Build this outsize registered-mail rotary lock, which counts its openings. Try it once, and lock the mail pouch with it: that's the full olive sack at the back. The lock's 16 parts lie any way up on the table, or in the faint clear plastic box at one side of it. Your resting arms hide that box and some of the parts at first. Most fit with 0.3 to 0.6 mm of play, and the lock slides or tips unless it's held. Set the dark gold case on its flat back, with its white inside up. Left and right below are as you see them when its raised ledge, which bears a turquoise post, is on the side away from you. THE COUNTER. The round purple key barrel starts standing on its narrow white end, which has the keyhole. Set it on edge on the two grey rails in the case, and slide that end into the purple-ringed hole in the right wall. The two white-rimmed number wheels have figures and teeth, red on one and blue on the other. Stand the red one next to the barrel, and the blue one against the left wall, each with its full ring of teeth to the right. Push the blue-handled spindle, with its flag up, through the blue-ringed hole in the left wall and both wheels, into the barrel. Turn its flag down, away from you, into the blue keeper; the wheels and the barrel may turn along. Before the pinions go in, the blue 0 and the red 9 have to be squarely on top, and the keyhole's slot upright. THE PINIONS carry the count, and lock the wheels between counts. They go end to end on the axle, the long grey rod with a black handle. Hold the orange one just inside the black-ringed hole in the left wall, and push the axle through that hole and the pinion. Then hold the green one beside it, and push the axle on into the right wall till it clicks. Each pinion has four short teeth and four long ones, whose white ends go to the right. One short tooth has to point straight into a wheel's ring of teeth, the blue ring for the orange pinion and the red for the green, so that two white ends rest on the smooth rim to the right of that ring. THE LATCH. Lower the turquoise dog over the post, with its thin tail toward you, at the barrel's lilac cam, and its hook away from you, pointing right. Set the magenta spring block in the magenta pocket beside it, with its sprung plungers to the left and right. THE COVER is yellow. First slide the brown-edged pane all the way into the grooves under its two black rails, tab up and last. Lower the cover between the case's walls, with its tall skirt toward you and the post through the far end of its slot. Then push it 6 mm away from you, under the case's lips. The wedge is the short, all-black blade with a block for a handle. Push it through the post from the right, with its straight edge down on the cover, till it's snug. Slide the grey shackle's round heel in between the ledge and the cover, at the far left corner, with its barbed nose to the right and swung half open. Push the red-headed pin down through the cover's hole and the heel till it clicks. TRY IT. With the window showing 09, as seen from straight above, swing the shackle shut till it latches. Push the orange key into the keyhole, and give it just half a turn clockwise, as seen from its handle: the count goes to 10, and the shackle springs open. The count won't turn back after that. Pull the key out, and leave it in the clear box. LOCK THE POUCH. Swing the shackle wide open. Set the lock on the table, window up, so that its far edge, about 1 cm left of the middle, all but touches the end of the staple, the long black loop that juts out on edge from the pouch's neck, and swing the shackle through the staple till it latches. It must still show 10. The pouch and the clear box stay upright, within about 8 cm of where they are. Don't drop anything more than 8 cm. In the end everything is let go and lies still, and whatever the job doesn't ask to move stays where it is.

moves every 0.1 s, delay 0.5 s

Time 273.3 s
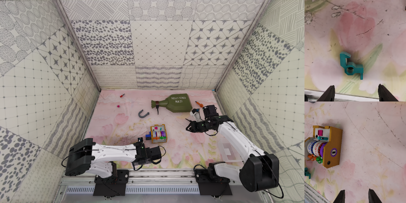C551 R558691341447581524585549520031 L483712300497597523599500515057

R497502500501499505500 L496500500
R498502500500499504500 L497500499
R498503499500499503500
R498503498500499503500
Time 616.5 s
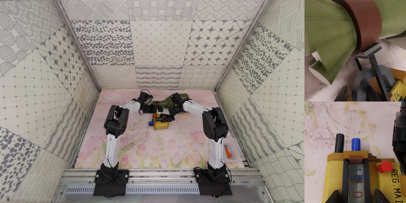C551 R515705369430571492488500599047 L504714393561575524578446468026

R495474506497512498500 L479458485
R493475507497512498500 L488457480498501500500
R492473509498514498500 L492453476496501500500
R491475509500511500500 L495458481
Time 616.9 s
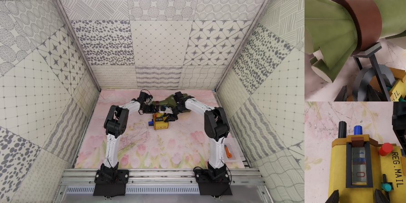C551 R522703369436576490494508599047 L502712392561575524578447468026

R492477509499512500520 L492455477
R492477510499513499520 L488457470498500499500
R491476512499514498510 L484456463
R491479510500512500500 L486466468
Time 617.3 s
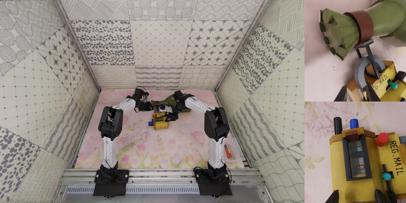C551 R523702369442581490505515599047 L496702391560576525580447470026

R491482509499512500500 L482474464496499499500
R493485509498514499500 L479481459494499499500
R492484511498515498500 L476480452494499499500
R491485511500512500500 L482480462496499499500
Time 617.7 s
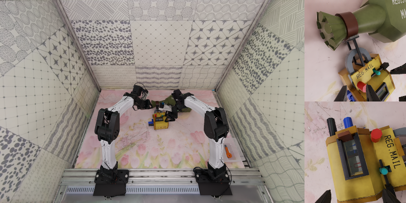C551 R523700370447585492517519597066 L494690387560575526579447469026

R491487511500513500500 L483480461497500498500
R491488510500514499500 L481486457496500498500
R491487512499516498500 L477490449494499499500
R490485512501513500500 L482489458495500499500
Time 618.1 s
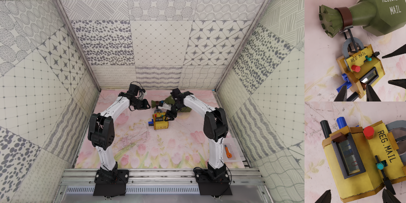C551 R524699370453588494529522593066 L489684378559576526580447472026

R490486512501513500500 L483491459497500498500
R491487511501515500500 L481498456496500498500
R491487512501516499500 L476503448495500498500
R490487511502513501500 L483499459496500498500
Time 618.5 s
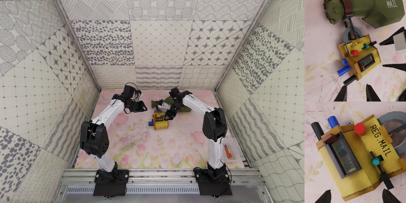C551 R524699370459591496541523588066 L483679369559577527581447475026

R490487512502514501500 L485505461497501498500
R490488512502516500500 L486514460496501497500
R490488514502517499500 L482523454495500497500
R489488513503514501500 L487514464497501497500
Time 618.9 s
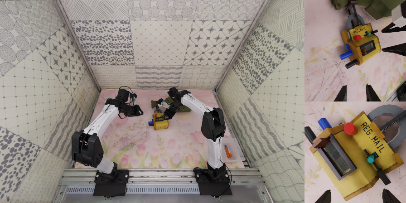C551 R525699371464593498552522582066 L477677359558577527581446478026

R490488512504514501500 L493516474499501497500
R491488511504514502500 L498521481500502497500
R490488512504513502500 L498528482499501497500
R489487512504512502500 L498523485
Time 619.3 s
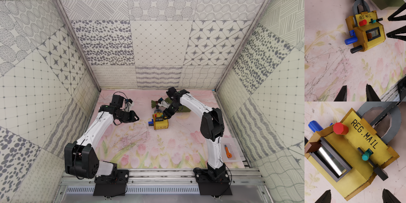C551 R525699372470596500564520574066 L470681349558578526582445482026

R489487513505511503500 L499515490502501497500
R489487512505509504500 L501507492503502497500
R489488512505514502500 L502502493503502497500
R490489514505519500500 L502499493502502497500
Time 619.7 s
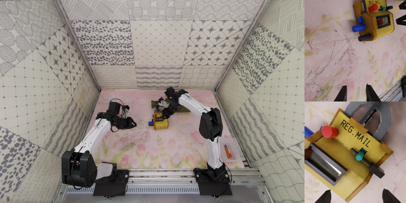C551 R525700372476597502573517567066 L468689343557578524582445484026

R489490515506524498500 L502498493501501497500
R490492515507527498500 L502499492501501497500
R491493515508529498500 L502499491500501497500
R492493516509530498500 L501499492
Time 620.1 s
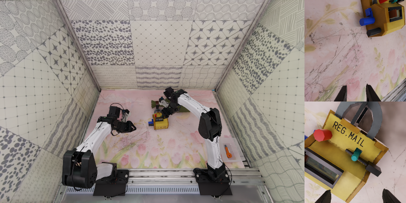C551 R526700373480598503579514560066 L467693342557578524582445484026

R492495517510529499500 L501499495
R492496517511528500500 L501501496
R492494516511523501500 L501502496
R491493515510516503500 L500501497
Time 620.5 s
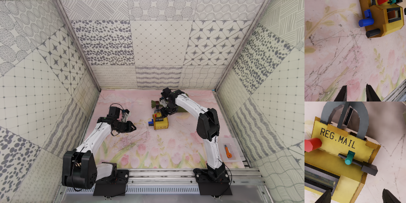C551 R525701373489599508590506543066 L467693342558577525581444483026

R490492514508511505500 L500501498
R490493514507507505500
R490493514507505505500
R490493514507504505500
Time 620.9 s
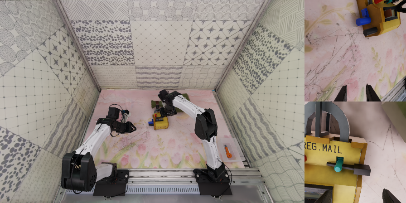C551 R526703374500599513598497520066 L468693341560576525580443482026

R489493515507503505500
R490493513507503505500
R491493510505502505500
R493493506504501504500
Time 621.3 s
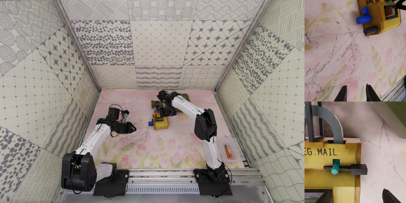C551 R526703374501599514599496514066 L468693340560576525580443483026

R495494503502500502500
R497495500
R498495499
R501498498
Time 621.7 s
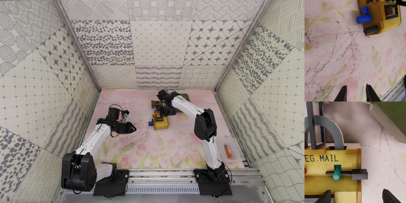C551 R525702377500598518599498511066 L468693340560576524580443483026

R501498498
R501498498
R501498498
R501498499
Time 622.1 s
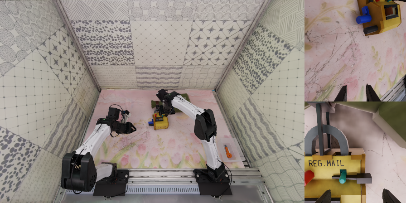C551 R524701378498598521599499511066 L468693340560576524580443483026

R501498499
R500498499
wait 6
R500503502
R501506504
R501508505
R501511505
R500514504
R500517504
R501518503
R501519503
R501519503
R502519502
R502519501
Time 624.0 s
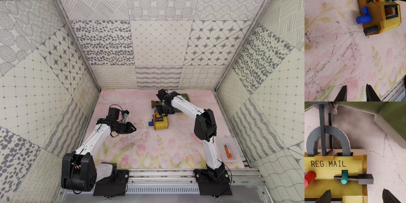C551 R523702378497598521599500511066 L468693340560576524580443483026

R503518501
R503518500
R503518500
R503518500
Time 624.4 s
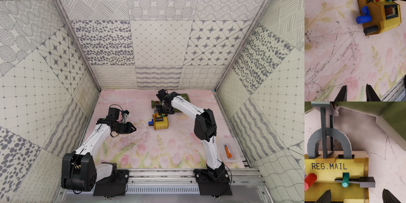C551 R523702379497597522599501511066 L468693340560576524580443483026

R502515501
R502512501
R502508501
R502503500
hold
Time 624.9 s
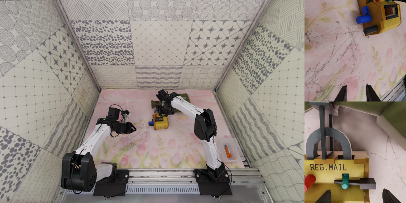C551 R523704378497598522599501511066 L468693340560576524580443483026

hold
hold
hold
R500499500500500501477
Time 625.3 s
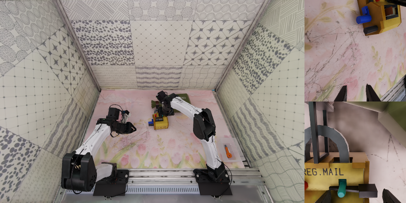C551 R523707379498598520599500511066 L468693340560576524580443483026

R500500500500501501477
R500499500500501500488
hold
hold
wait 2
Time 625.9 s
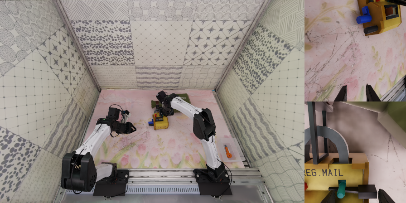C551 R523707379497598520599500511046 L468693340560576525580443483026

hold
hold
hold
R500499500500500500517
R500500500500500500517
R500499500500500500510
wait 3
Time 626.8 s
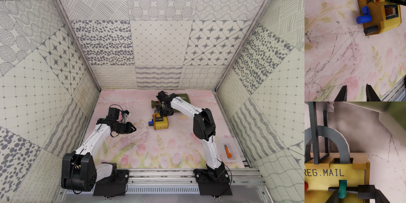C551 R523707379498598520599500511053 L468693340560576525580443483026

hold
hold
hold
hold
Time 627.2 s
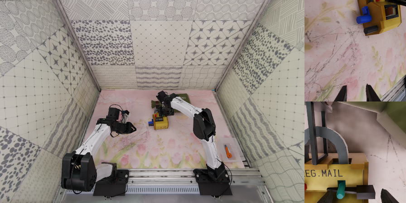C551 R523707379498598520599500511062 L468693340560576525580443483026

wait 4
R500495500
R500489500 L500499501
R501485500
R501484499
R503475497
R503465497
R503472497
R514486484496500503500
R526502469492500507500
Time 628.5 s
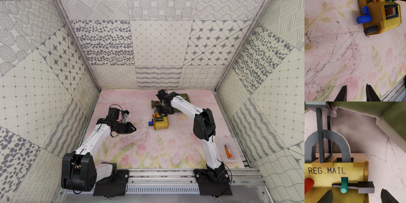C551 R523703380497598521599501511062 L468693340560576525580443483026

R527501469493500508500
R523485476500500515500
R516480481505499520500
R519486474504498521500
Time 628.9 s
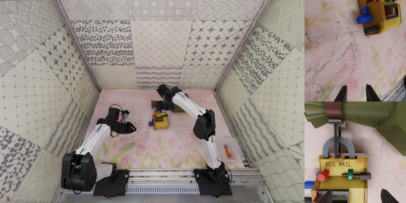C551 R522692380495597523599503511062 L468693340560576525580443483026

R520490473504498522500
R519491475506497522500
R517492475507496522500
R516491475509496522500
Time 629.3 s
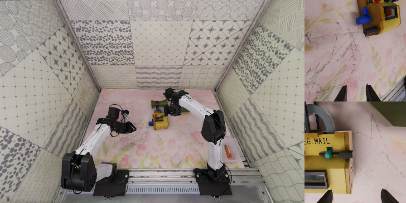C551 R534695368489599513599510508062 L468693341560576525580443483026

R516491475510496522500
R515491476511495520500
R508491485510495516500
R504492489510495514500
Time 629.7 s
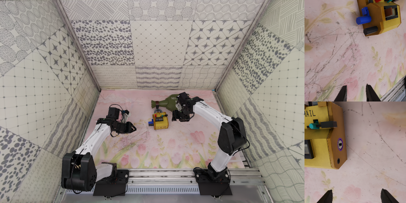C551 R544695357472595512596527506062 L468693341560576525580443483026

R503494490509495512500
R505496487508496511500
R505494488508496510500
R503494491508496509500
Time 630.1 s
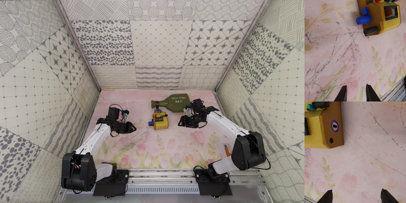C551 R552695348456588517590543507062 L468693341560576525580443483026

R502495492507496508500
R501497493506496507500
R501497493506496506500
R501497492506497506500
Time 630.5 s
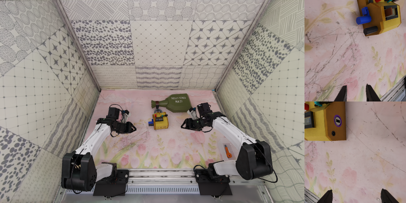C551 R555694345449583520586550510062 L468693341560576525580443483026

R501496493506497506500
R499496495505497505500
R497496497504497504500
R496498497504498503500
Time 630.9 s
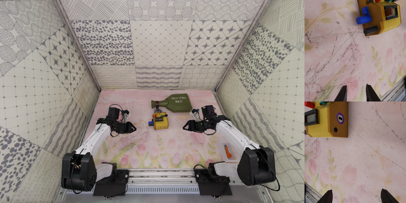C551 R557694343444580522583554512062 L468693341560576525580443483026

R497498497503498503500
R497498498503498503500
R497498498503498503500
R498498499503499502500
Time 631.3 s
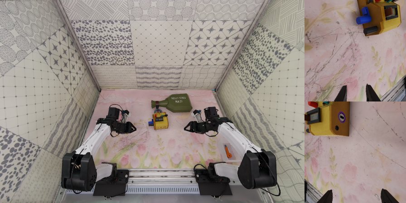C551 R558694341442578523582556514062 L468693341560576525580443483026

R499499500
R499499501
hold
hold
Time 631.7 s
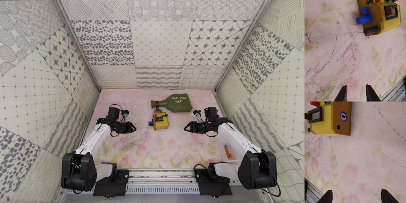C551 R558694341441577523581557515062 L468693341560576525580443483026

hold
hold
hold
hold
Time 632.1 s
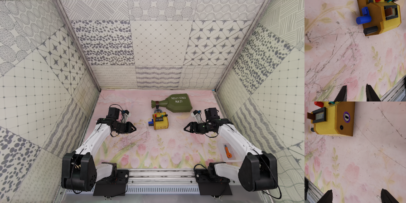C551 R558693341440576525580558517062 L468693341560576525580443483026

hold
hold
hold
hold
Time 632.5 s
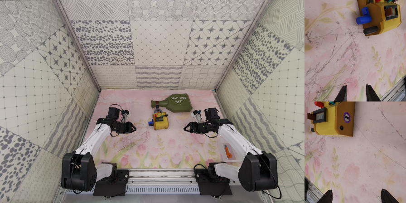C551 R558693341440576525580558517062 L468693341560576525580443483026

hold
hold
hold
hold
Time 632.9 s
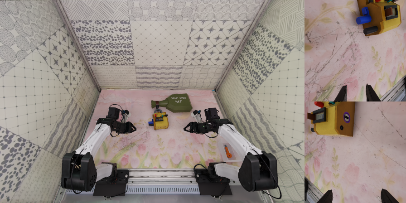C551 R558693341440576525580558517062 L468693341560576525580443483026

done
